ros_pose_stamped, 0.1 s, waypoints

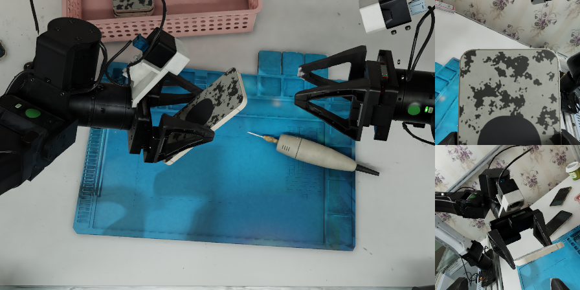R 255 -110 304, 16 98 -9, 77 -19 -61, 59. L 260 16 206, 3 -94 -33, -91 -16 38, 70. Camera -5 -6 859, 32 0 -95, 0 -100 0
right_pose: {position: {x: 0.2548, y: -0.1105, z: 0.3043}, orientation: {x: -0.688, y: -0.271, z: -0.347, w: 0.577}}
right_gripper: {position: 0.0592}
left_pose: {position: {x: 0.2598, y: 0.0155, z: 0.2055}, orientation: {x: 0.690, y: -0.434, z: 0.323, w: 0.482}}
left_gripper: {position: 0.0703}

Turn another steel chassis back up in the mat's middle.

right_pose: {position: {x: 0.2547, y: -0.1305, z: 0.2793}, orientation: {x: -0.714, y: -0.332, z: -0.346, w: 0.510}}
right_gripper: {position: 0.0597}
left_pose: {position: {x: 0.2498, y: 0.0055, z: 0.1355}, orientation: {x: 0.696, y: -0.574, z: 0.251, w: 0.351}}
left_gripper: {position: 0.0298}
